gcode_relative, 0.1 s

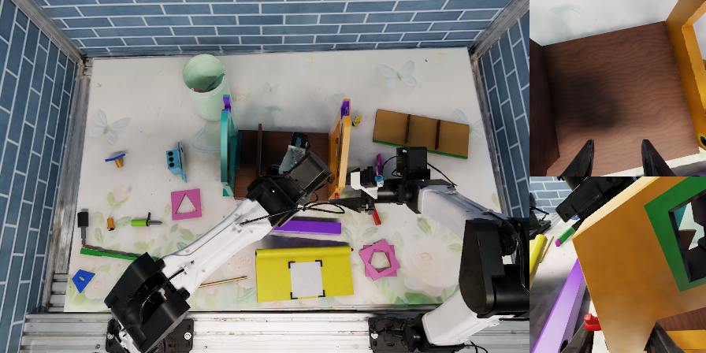R 327 -135 78, 5 97 -23, 100 -6 -3, 43. L 360 -30 92, 48 -14 -87, -27 -96 0, 43. Camera 154 18 868, 26 2 -97, -1 -100 -2

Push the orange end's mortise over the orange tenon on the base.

T1 G91 G1 X-0.6 Y0.8 Z-0.1 A0.0 B0.0 C0.0 S44.3
T2 G91 G1 X0.0 Y0.0 Z0.0 A0.0 B0.0 C0.0 S44.1
